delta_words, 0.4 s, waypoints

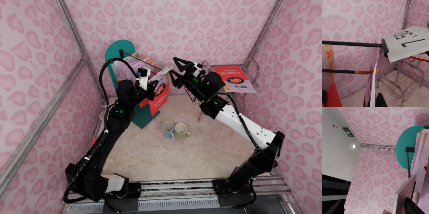R 55 324 526, -67 -34 66, -24 94 24, 69. L -26 417 526, 63 -1 78, 78 -6 -63, 4. Camera 870, 0 75 66, 100 0 0

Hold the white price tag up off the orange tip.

R right 0 tipaway 0 close 1 L left 14 down 6 away 14 tipaway 0 close 3
